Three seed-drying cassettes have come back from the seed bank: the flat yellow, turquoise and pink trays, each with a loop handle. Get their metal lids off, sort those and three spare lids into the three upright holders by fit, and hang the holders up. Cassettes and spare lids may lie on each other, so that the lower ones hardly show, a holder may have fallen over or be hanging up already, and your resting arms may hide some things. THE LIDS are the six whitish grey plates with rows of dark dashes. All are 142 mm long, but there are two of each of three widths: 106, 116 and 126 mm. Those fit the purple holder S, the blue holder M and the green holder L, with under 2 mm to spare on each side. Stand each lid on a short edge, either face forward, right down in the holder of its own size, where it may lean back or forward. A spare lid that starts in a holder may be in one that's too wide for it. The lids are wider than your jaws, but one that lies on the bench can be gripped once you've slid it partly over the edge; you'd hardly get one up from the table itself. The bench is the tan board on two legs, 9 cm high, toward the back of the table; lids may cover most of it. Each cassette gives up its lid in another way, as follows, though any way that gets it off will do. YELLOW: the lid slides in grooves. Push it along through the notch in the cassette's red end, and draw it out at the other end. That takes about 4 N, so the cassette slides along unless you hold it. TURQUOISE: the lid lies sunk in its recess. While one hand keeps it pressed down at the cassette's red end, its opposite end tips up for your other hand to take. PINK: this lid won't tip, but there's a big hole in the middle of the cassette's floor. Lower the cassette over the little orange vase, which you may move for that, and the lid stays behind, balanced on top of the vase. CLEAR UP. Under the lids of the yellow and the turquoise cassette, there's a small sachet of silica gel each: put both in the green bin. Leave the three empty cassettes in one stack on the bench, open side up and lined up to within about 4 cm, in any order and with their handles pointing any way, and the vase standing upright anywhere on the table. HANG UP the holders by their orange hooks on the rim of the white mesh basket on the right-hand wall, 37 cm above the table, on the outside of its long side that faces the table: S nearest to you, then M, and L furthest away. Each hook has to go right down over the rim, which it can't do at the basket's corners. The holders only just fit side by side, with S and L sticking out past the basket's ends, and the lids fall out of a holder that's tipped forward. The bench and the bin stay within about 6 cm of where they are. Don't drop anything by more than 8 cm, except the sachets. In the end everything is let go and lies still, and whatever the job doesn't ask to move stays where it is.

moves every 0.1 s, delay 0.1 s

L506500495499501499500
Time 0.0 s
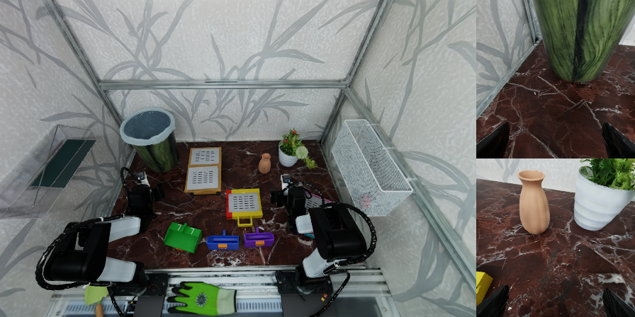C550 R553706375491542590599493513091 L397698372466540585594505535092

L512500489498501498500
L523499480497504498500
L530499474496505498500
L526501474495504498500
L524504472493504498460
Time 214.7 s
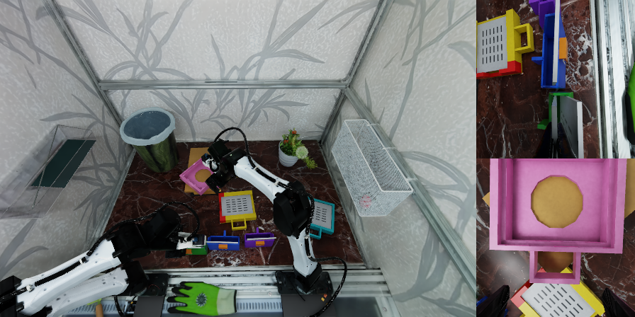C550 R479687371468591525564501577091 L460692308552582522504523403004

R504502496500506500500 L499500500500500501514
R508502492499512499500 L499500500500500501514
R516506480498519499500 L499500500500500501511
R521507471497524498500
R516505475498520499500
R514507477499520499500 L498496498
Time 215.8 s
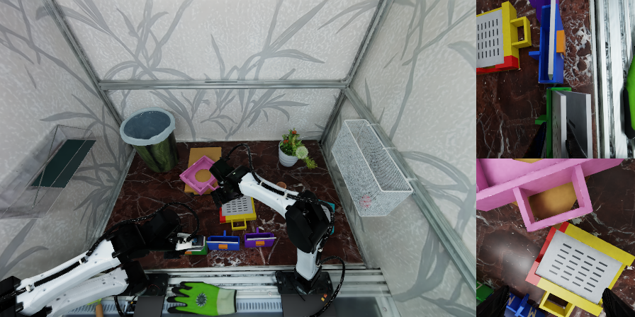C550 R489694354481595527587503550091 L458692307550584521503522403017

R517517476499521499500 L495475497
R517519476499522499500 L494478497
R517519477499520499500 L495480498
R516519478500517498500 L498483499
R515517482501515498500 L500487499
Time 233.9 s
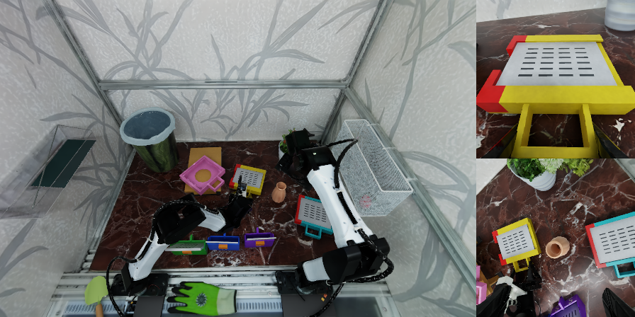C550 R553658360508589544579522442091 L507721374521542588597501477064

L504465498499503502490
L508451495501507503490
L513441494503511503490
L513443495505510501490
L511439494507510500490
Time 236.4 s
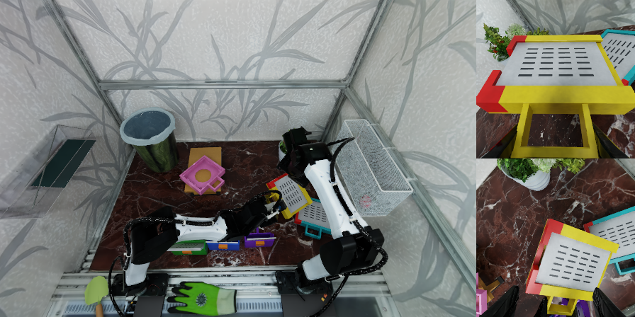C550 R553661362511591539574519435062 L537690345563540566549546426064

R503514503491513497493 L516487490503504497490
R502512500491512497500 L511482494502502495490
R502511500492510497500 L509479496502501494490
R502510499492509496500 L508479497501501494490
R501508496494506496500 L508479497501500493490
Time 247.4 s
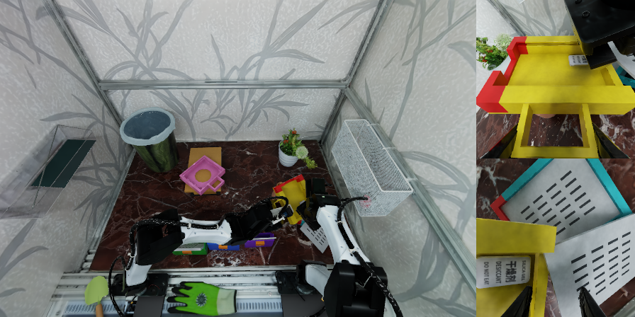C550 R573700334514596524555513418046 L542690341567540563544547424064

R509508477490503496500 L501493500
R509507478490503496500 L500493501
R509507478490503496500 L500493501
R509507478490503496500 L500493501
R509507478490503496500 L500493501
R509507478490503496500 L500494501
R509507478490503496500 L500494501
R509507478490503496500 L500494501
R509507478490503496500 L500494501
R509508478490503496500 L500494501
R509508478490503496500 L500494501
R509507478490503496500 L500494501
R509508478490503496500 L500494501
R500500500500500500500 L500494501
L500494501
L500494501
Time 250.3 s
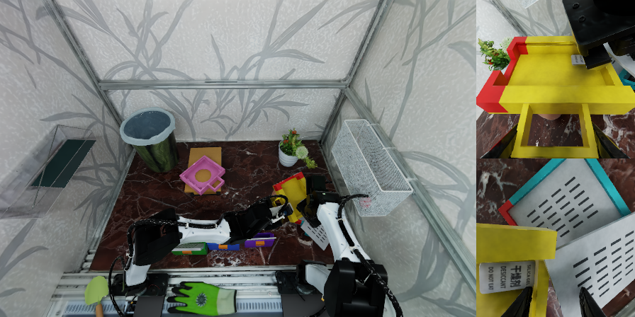C550 R573697336514596525555514417046 L542687342567537565546548425064

R500474500 L503507496
R504469499499496502500 L502511496499502503490
R506466498499494503500 L501516495499502505490
R513463497499494503500 L499521495498502508490
R518462498499494502500 L496527496498501511490
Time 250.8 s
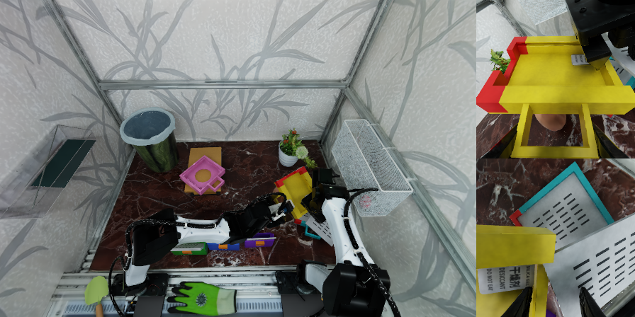C550 R576688337515596525556512418046 L544680342570529565550544426064

R516468500501495502500 L494532497497501513490
R518467502502496501500 L492533499497500513490
R519464505504497501500 L494532496497502512490
R517462516508497501500 L502528486497506510490
R517462519511498501500 L507524482497508508490
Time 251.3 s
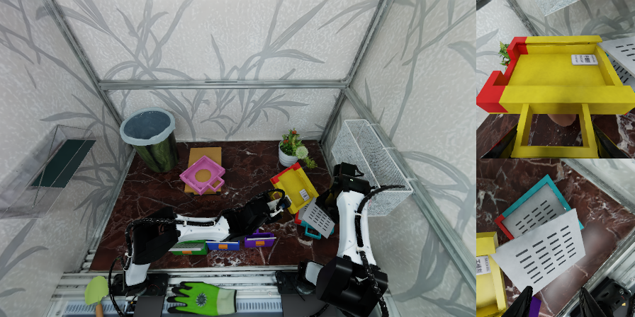C550 R586678331515598515555505416045 L540682347564532570554547430064

R516465519511498501500 L508520482497508505490
R516469522513500499500 L507517485497508504490
R518473527515503496500 L505515491498506503490
R520476530517505493500 L499511499499503503490
R521477532518506492500 L495506506
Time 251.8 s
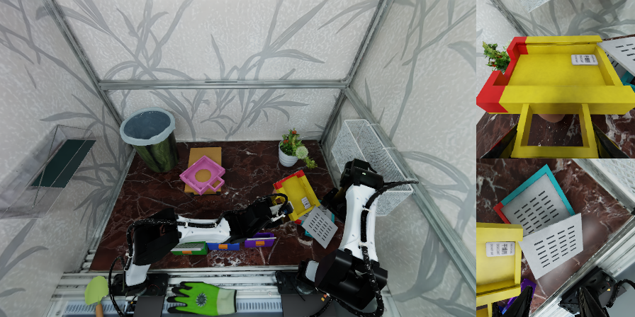C550 R586674327506599510560504420045 L542686343567537564546548425064

R521477532518507492500 L493501510
R520477532518507492500 L492498511
R521477533519507492500 L490495515
R521477533519507492500 L489493517501498500490
R521479532518507492500 L490491515
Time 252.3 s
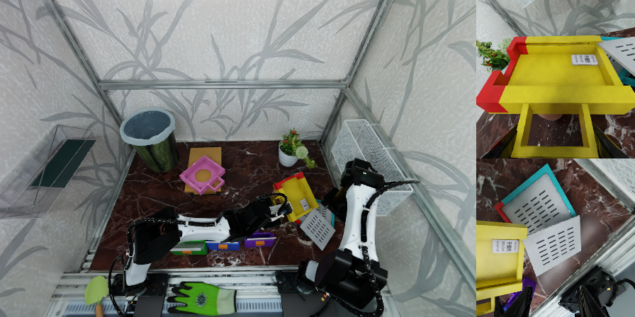C550 R586673327505599510560505420045 L541688344567539563543549424064

R522480531517507491500 L491488513
R522480531517507491500 L488485509
R522480531517507491500 L485483506501499500490
R522480531517506491500 L475472506
R522481531517506491500 L468461506
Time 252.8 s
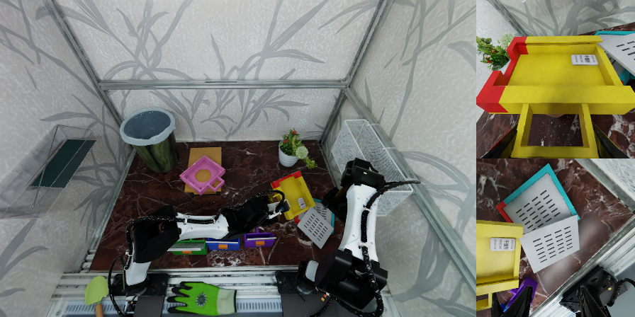C550 R586673327505599511560506420045 L539689346567541562541549423064

R522481531517506491500 L462452509501497495490
R522481531517506491500 L461450511500494493490
R522481531517506491500 L470467508500495495490
R522481531517506491500 L470475510497491492490
R522481531517506491500 L468478512495487488490
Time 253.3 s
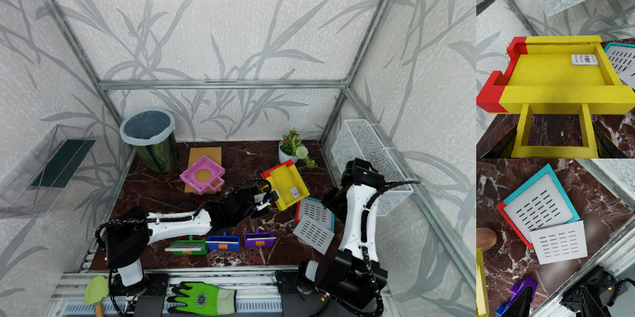C550 R586673328505599511560506420045 L528673348567535565547547426064

R522481531517506491500 L462474519495483484490
R522481531517506491500 L460464526496480480490
R522481531517506491500 L460459532498478477490
R522481531517506491500 L460459535499477476490
R522481531517506491500 L468468527500482481490
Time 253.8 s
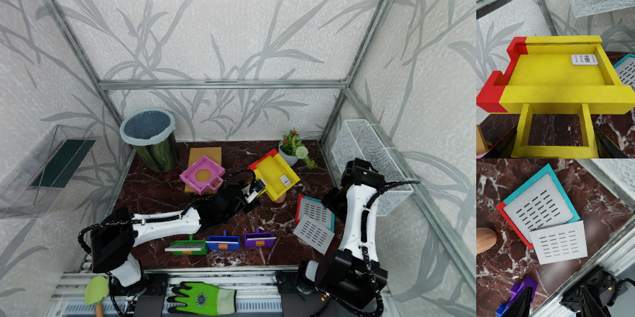C550 R586673328505599511560506420045 L517667354561530574565534432064

R522481531517506491500 L468471527499482482490
R522481531517506491500 L466470528499482481490
R522481531517506491500 L469473524500484483490
R522481531517506491500 L465469527500483482490
R522481531517507491500 L463468527500482480490
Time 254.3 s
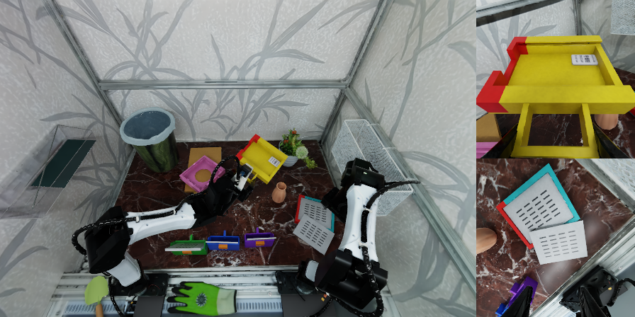C550 R586673328505599511560506420045 L509661363551522583581519445064

R522481531517506491500 L468472523501484483490
R522481531517506491500 L465469525501483481490
R522481531517506491500 L463467526501482480490
R522481531517506491500 L468469522502485482490
R522481531517506491500 L466466523502484482490
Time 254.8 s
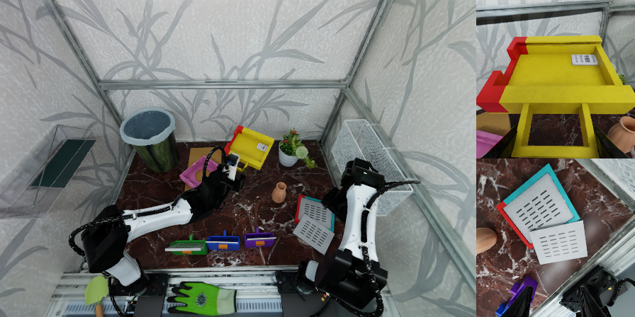C550 R586673328505599511560506420045 L500657372539517590591504459064

R522481531517506491500 L468463521503485482490
R522481531517506491500 L469462521503485482490
R522481531517506491500 L474463516504488484490
R522481531517506491500 L477465513504489486490
R522481531517506491500 L478468511504490487490
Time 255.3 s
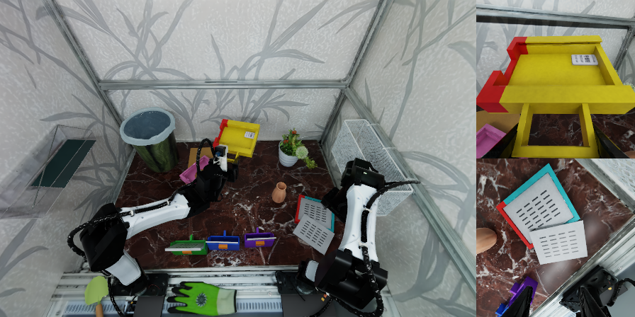C550 R586673328505599511560506420045 L492653378529514595596491472064

R522481531517506491500 L478468512504490488490
R522481531517506491500 L479469512504491489490
R522481531517506491500 L480470511504491489490
R522481531517506491500 L482472509504492490490
R522481531517506491500 L482474509503492491490
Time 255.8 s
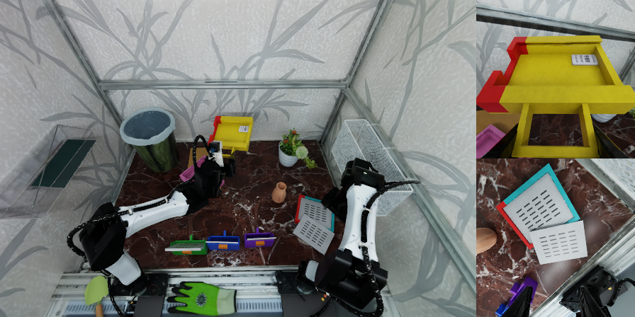C550 R586673328505599511560506420045 L488650381523511597596483479064

R522481531517506491500 L482474509503492491490
R522481531517506491500 L483475508503493492490
R522481531517506491500 L485479506503494494490
R522481531517506491500 L487482504503495496490
R522481531517506491500 L488482504503495496490
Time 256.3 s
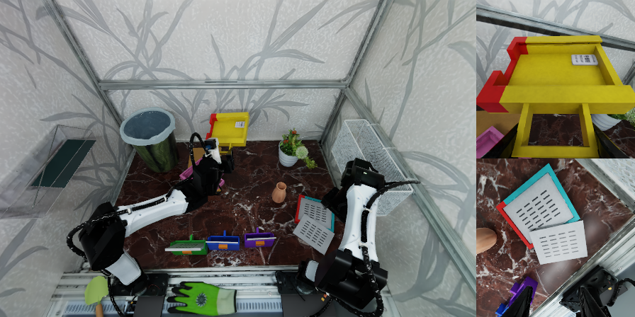C550 R586673328505599511560506420045 L486648383520510597596478482064

R522481531517506491500 L489482504503495496490
R522481531517506491500 L489482503503496497490
R522481531517506491500 L490483503503496497490
R522481531517506491500 L493486501502498498490
R522481531517506491500 L496490500
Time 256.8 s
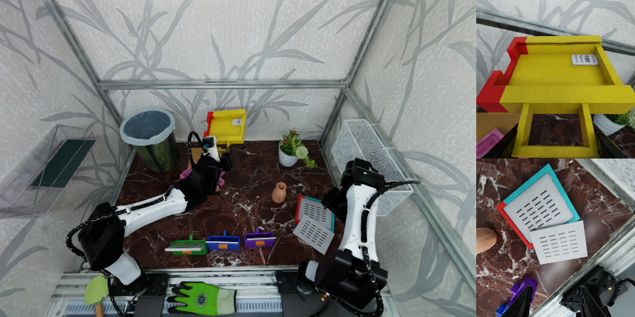C550 R586673328505599511560506420045 L484646384517508598596477485064

R522481531517506491500 L499495499
R522481531517506491500
R522481531517506491500 L501503500
R522481531517506491500 L501503500
R522481531517506491500 L501503500
R522481531517506491500 L501503500
R522481531517506491500 L501503500
R522481531517506491500 L501503500
R522481531517506491500 L501503500
R522481531517506491500 L501503500
R522481531517506491500 L501503500
R500500500500500500500 L500500500
hold
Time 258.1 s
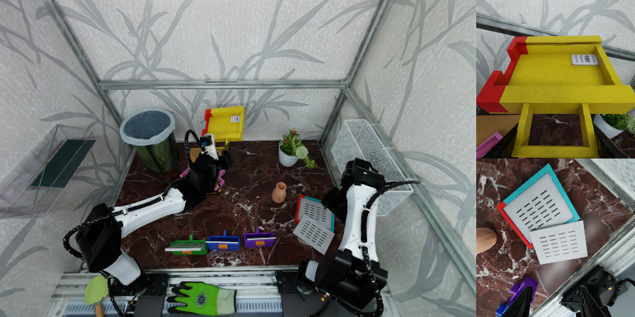C550 R586673327505599511560506420045 L483643384517506598596476486064

hold
R500499506503500500500
R500499510505500500500
R500499510505500500500 L500498500
R500499510505500500500
R500499510505500500500 L495504497498495499490
R501499509504500500500 L490511495496491498490
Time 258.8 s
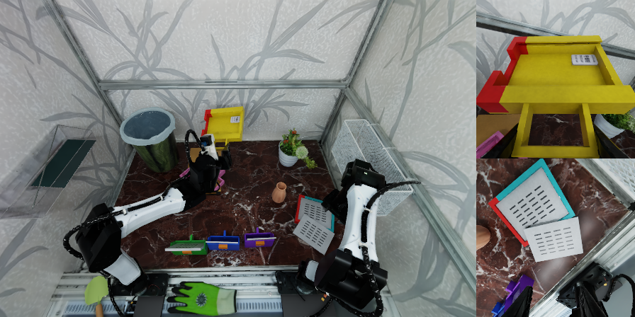C550 R586673325505600507560503420045 L483644384516507598596476486064

R501499508504500500500 L484523489492486499490
R501499507503500499500 L480533484489482501490
R502499505 L484531484490485502490
R502499503 L483539482489485504490
R502500502 L479545481488483505490
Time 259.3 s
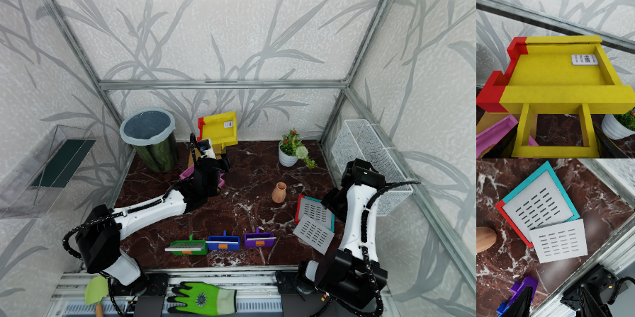C550 R585673327504599510559506420045 L479649381503515599596473501064

R502500502 L481543482489485506490
R502500501 L480549480488485507490
L478554479487484508490
L478554480488484509490
L479558480487485512490
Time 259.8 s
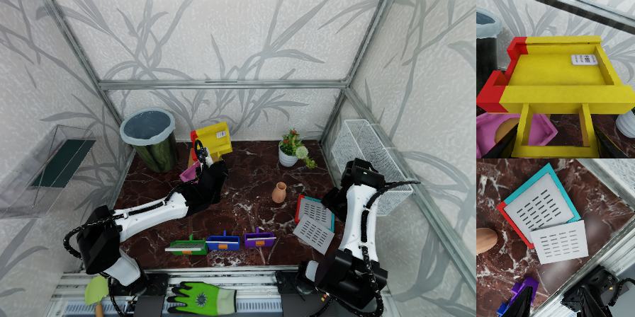C550 R585673328504599511559506420045 L475658376490526596595473517064

L480559482487487514490
L481557483488488515490
L482549484490489514490
L484537486493491513490
L486531488494492513490
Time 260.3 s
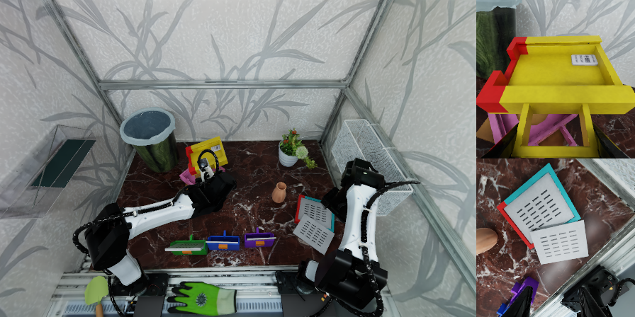C550 R586673328504599511559506420045 L471672371478537590594482530064

L487526489495493513490
L488525490496494514490
L489523491496495514490
L489521491497495514490
L489520492497495514490
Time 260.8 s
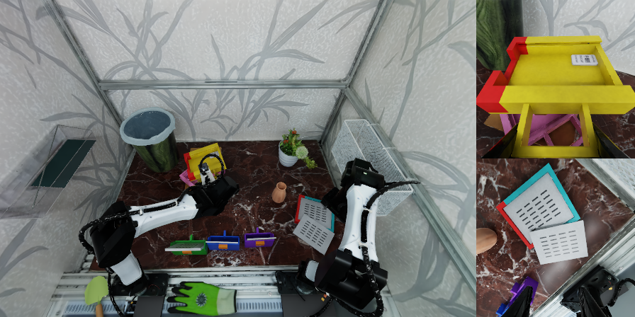C550 R586673328505599511559506420045 L469678369474541587593487534064

L489520492497495514490
L489517492497495513490
L489514493498496513490
L490512493499497512490
L491511494500497512490
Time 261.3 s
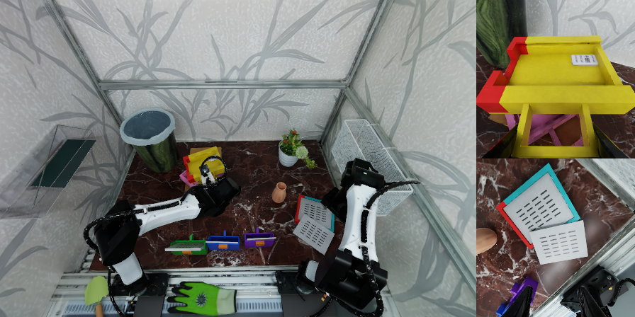C550 R586673328505599511559506420045 L469680368471543585593491536064

L491511494500497512490
L491511494500497512490
L491510495500497510490
L492506496500497508490
L493503498500498505490
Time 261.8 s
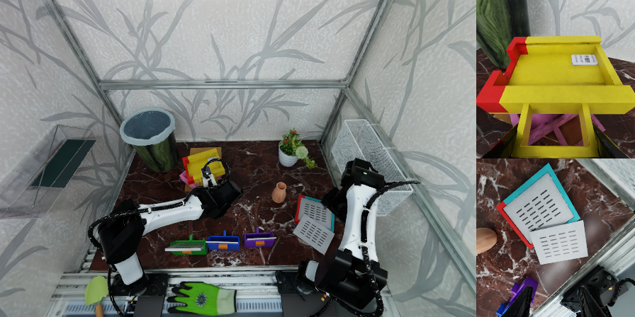C550 R586673328505599511559506420045 L468683367467541585593497537064

L495501499500499503490
L498501499
L499502499
L499502499
L499502499
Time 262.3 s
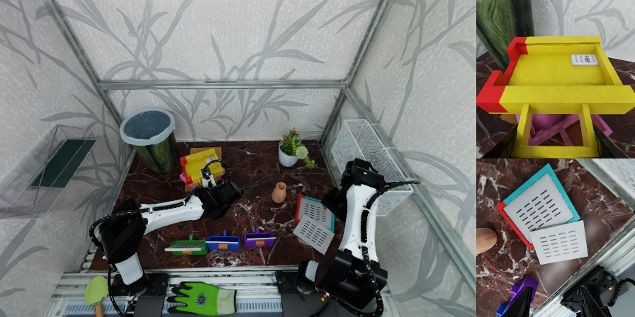C550 R586673328505599511559506420045 L467682367464540585592500539064

L499502499
hold
hold
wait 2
R497499501500502500500 L498490504503498498490
R493499502501503500500 L495480508506495496490
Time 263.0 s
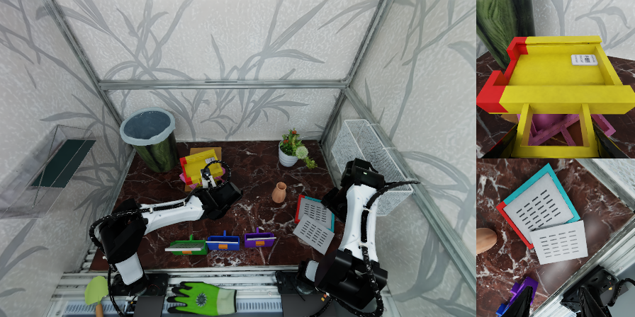C550 R586673328505599511559506420045 L466683367464540584592501539064

R488499503501504501500 L492466513509493493490
R482499501501503502500 L492453517512491490490
R477500499501502503500 L490442521514490488490
R471501495500500505500 L489437521516490487490
R468502493498499507500 L487437519516490488490
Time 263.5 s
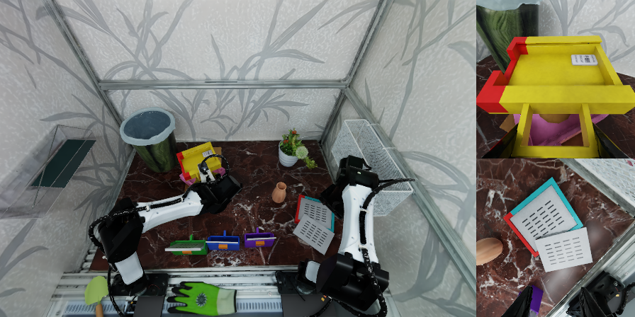C550 R585672331511598516557507418045 L465675371461536585589492544064

R468502492497499508500 L487438518515490488490
R474503490496499508500 L490451513512492490490
R475503489496498507500 L489452513512493490490
R476503488496497507500 L487452514512492489490
R473503488496495507500 L485445518514492487490
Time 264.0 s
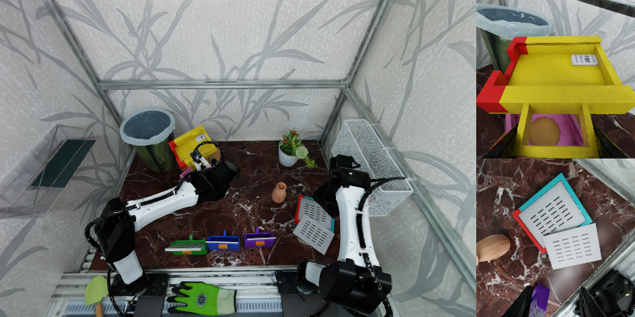C550 R579672333512598518556509418045 L462660377457528585584477550064

R478503487495496507500 L483441523516491484490
R481503487495497507500 L481446525515491483490
R484504486494498507500 L483453523514492483490
R485504486494497507500 L482458527513493482490
R485504486494497507500 L481467530512494482490
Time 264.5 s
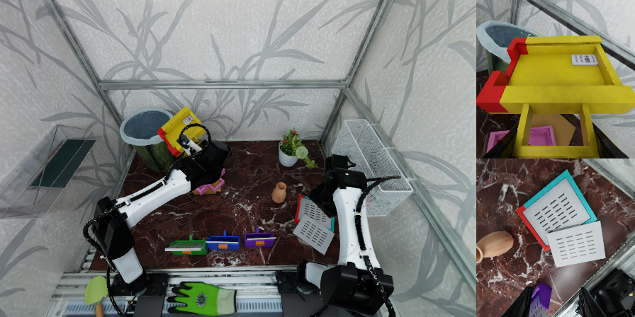C550 R577672333511597520557510419045 L456643385451523584572456554064

R485504486494497507500 L483475531511495484490
R485503486494497507500 L483479535511496483490
R488503488495497506500 L484480537511498481490
R492502491496498504500 L485480537512499481490
R496501494498499502500 L482479537513499481490
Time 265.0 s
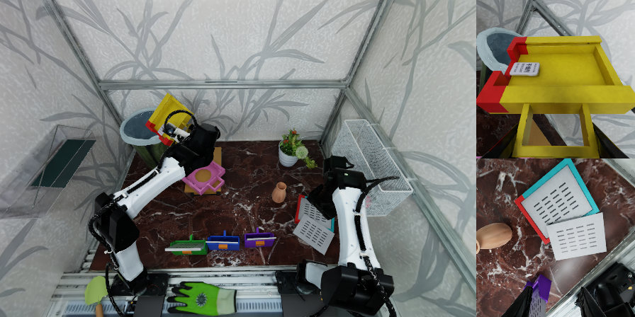C550 R574672331506598516558510419045 L445635395444521580558440555064

R498500497 L482479538514499481490
L483479538514499481490
L481480539515499481490
L479480538515499481490
L480482536515500482490
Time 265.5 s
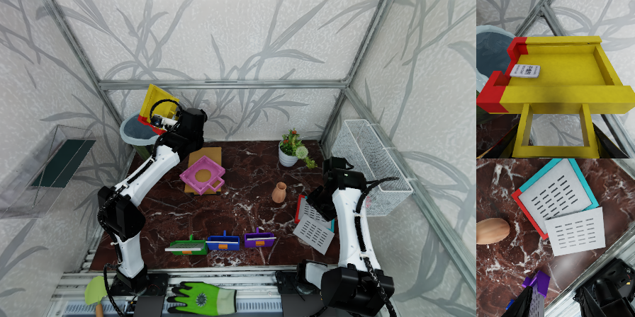C550 R573672329505599515558509419045 L435631407440520578541424551064

L479483537516501482490
L478484537516501482490
L480484537516501483490
L477483536518501483490
L475484535519501483490
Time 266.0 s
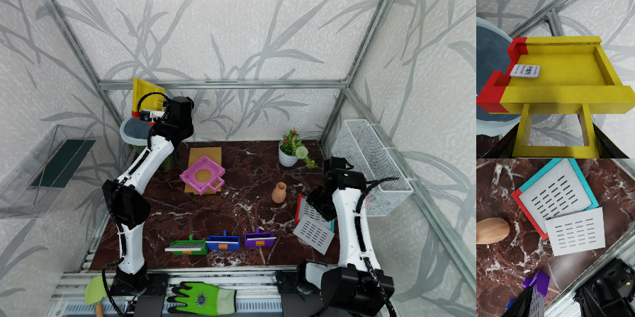C550 R573672329505599515559509419045 L423628419437519575524412542064

L481485528517502485490
L486482519521503485490
L491481510524504485490
L495479502528505484490
L495470495532505483490
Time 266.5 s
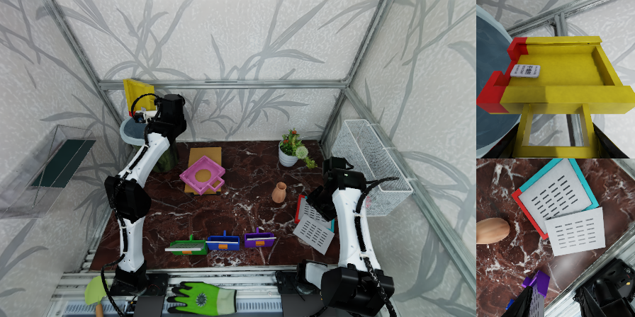C550 R573672329505599515559509419045 L414632427435517574510405530064

L493455489537505482490
L493446486541505481490
L493447485541505481490
L493452486541505482490
L493458486539505483490
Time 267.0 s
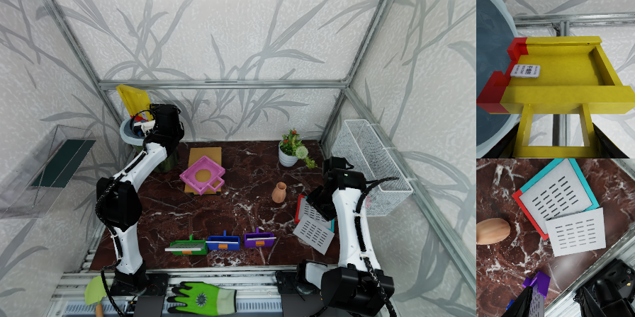C550 R573672330505599515559509420045 L412633422436507577494400504064

L493462486539505483490
L492462484539505483490
L491460483539505483490
L491459482538504484490
L492460483536504486490
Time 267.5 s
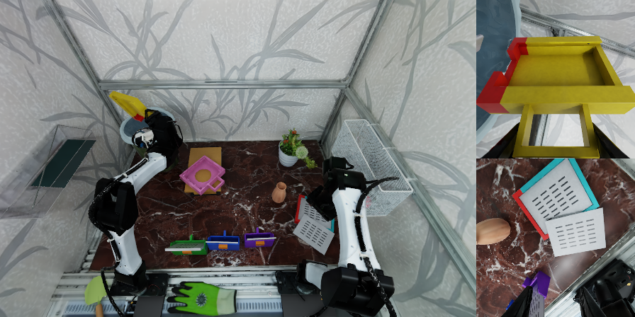C550 R573672330505599515559509420045 L409635419436494576478406474064

L493461484533504488490
L494464485531504490490
L494466486529504491490
L495470487527505491490
L496474490522505494490
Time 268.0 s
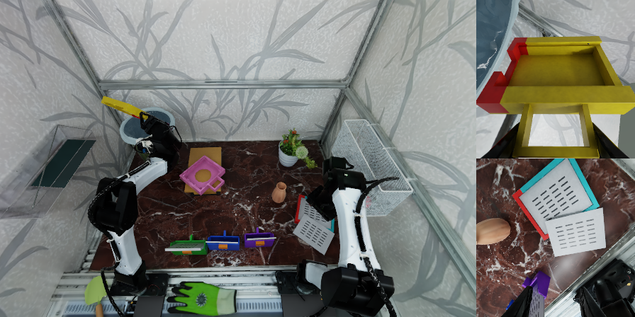C550 R573672330505599515559509420045 L407632415432483572468419451064

L498477493518505497490
L499477496515505499490
L500478498513505500490
L500480499510505500490
L500483500508505501490
